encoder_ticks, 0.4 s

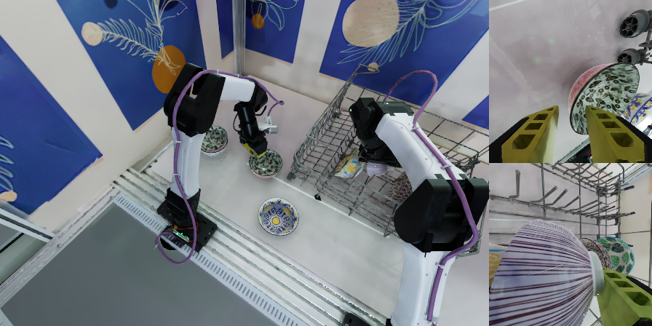R joints 34 133 126 -80 39 34, 443 -140 141, 37 -51 -78, -11 -86 50, 55. L joints 0 112 77 -64 22 23, 319 243 54, -14 -36 -92, -32 -86 39, 33. Camera -129 6 708, 49 31 -82, 54 -84 0
2434,3562,3479,1137,2494,2431,55,2047,3319,2925,1325,2295,2311,33

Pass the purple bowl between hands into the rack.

2440,3567,3471,1111,2477,2427,36,2047,3320,2932,1316,2295,2311,34
